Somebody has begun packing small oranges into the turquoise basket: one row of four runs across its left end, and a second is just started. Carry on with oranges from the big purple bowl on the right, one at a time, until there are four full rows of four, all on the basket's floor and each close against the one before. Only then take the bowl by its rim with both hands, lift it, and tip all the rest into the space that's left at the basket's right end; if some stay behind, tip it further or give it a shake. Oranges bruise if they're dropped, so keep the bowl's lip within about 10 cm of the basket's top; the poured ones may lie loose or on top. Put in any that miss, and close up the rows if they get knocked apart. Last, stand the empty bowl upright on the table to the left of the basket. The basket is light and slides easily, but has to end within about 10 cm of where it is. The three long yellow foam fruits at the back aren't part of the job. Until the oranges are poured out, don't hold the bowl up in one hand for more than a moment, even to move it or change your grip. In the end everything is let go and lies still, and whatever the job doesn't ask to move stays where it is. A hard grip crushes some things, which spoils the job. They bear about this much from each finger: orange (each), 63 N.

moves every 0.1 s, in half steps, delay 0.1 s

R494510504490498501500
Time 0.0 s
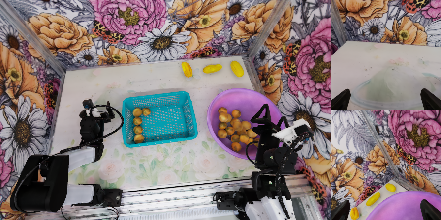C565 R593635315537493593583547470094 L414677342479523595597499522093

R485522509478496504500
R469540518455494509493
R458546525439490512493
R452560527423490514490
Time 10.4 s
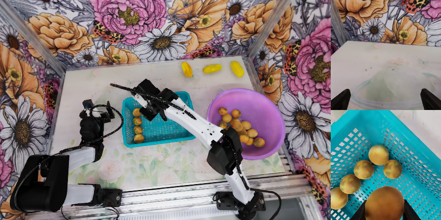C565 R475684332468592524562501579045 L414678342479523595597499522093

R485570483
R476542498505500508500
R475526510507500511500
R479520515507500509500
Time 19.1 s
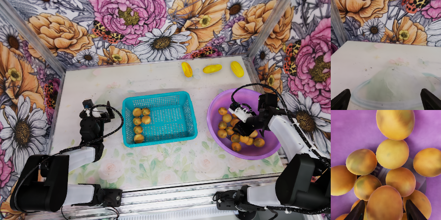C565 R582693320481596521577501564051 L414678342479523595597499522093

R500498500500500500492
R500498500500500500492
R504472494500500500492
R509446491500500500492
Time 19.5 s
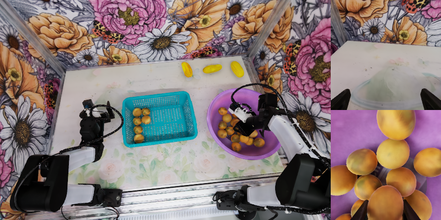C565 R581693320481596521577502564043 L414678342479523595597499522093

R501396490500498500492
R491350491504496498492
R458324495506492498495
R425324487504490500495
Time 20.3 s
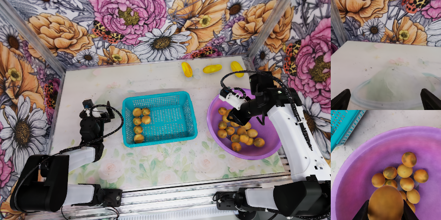C565 R556662319479596517567501575041 L414678342479523595597499522093

R341494502500506502500
R340500516502506502500
R336500526506506502500
R334496528510506505500
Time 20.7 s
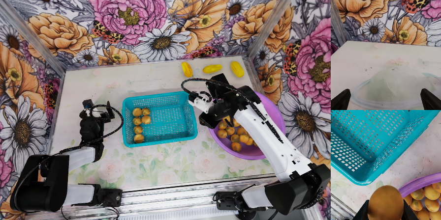C565 R529665317480597512562503578041 L414678342479523595597499522093

R332494528512506505500
R330494528512504505500
R332508526510504507500
R338524522508504507500
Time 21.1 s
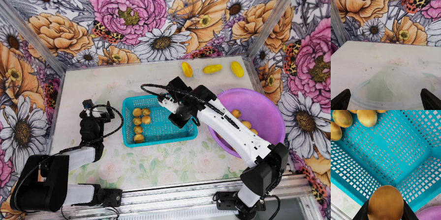C565 R500668319480597513560502580041 L414678342479523595597499522093

R364542516506506504500
R385550516506508504500
R425534517508508505500
R448512520510508507500
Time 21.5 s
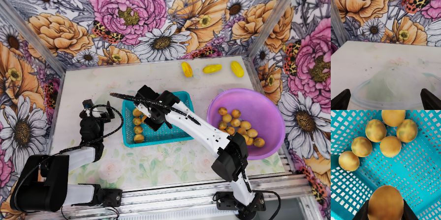C565 R481680318482598511559502580041 L414678342479523595597499522093

R468490522511506509500
R472478524511504511500
R477476518511502511500
R479478517509502509500
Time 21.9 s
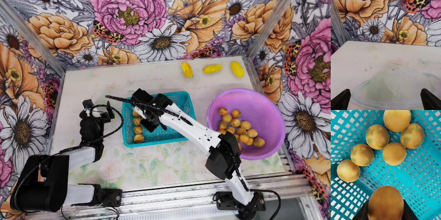C565 R479682319482597513561501579041 L414678342479523595597499522093

R481480513507500509500
R483480513508500507500
R483480513508500507500
R485480513508500507500
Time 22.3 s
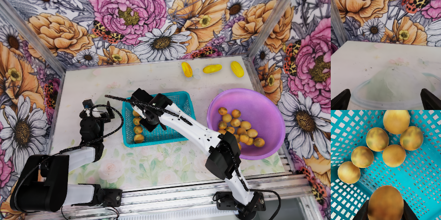C565 R478681319481597513562501579041 L414678342479523595597499522093

R487484509506500506500
R491490507504500504500
R496492504
R496494504
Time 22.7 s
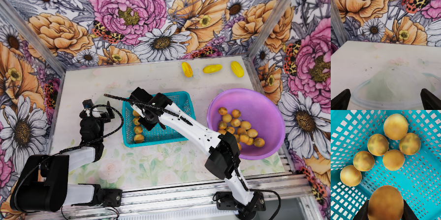C565 R476680320479597515562501579041 L414678342479523595597499522093

hold
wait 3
R505520492
R507540484
R506568478
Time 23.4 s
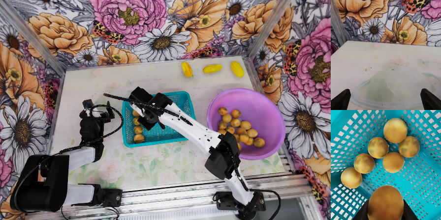C565 R476684320479597515562501579041 L414678342479523595597499522093

R501570480
R486538495507498509500
R479516509509500511500
R479502513509500511500
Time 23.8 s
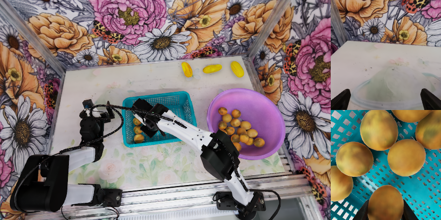C565 R476696317481597513561501579041 L414678342479523595597499522093

R485508509506500506500
R492518503
R496526500
R500528498
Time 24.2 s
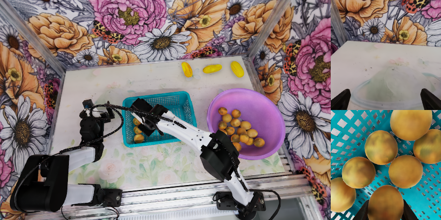C565 R473695319477596517561501579041 L414678342479523595597499522093

R504526496
R506520496
R506518496
R506518496
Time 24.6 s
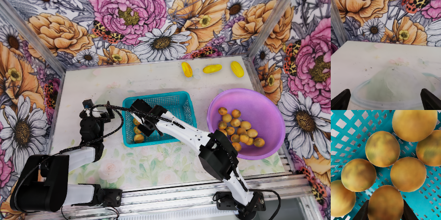C565 R473697319477596517561501579041 L414678342479523595597499522093

R506518496
R506518496
R506516496
R506516496
R508514499
R506504498
R502492500
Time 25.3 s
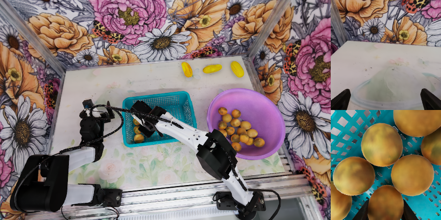C565 R474700318479597515561501579041 L414678342479523595597499522093

R500488502
R500488502
R500490502
R500488502
R500490502
R500490502
R500490500
R498490500
R498490500502500502516
R500488500502500502516
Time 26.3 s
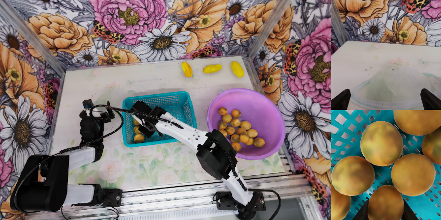C565 R474700318479597515561501579046 L414678342479523595597499522093

R500490502502500502510
R500490502
R504466496
R509442493
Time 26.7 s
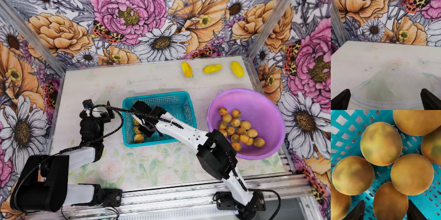C565 R474699318479596516561500579055 L414678342479523595597499522093

R523398490
R533364488
R569356487494502496500
R609366484491504487500
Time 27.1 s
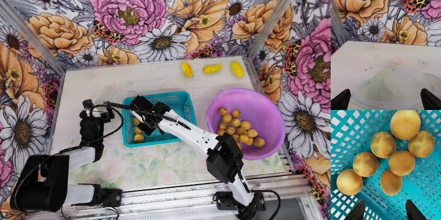C565 R476680318475595519561500579055 L414678342479523595597499522093

R658416481482506477500
R680456477476504470500
R691488472472504468500
R691508466470502466500
